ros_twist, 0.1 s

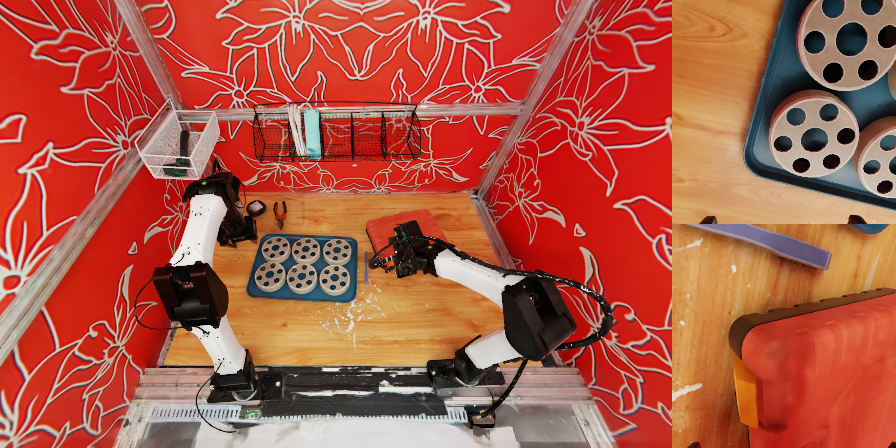R 341 -165 96, 57 12 -81, 80 16 58, 83. L 357 315 192, 11 -1 -99, 18 -98 3, 59. Camera -143 45 865, 64 -2 -77, -5 -100 -2

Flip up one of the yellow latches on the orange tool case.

right_twist: {linear: {x: 0.000, y: 0.000, z: 0.000}, angular: {x: 0.00, y: 0.00, z: 0.00}}
right_gripper: {position: 0.084}
left_twist: {linear: {x: 0.000, y: 0.000, z: 0.000}, angular: {x: 0.00, y: 0.00, z: 0.00}}
left_gripper: {position: 0.060}
